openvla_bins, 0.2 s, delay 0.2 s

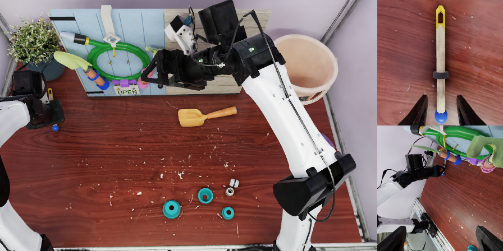R -63 -105 648, -81 16 56, 57 -2 82, 87. L -432 -27 907, -17 7 98, 95 -26 18, 39. Camera 861, 5 -44 -90

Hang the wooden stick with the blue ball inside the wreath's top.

128 128 128 128 128 128 253 128 129 129 127 128 128 52
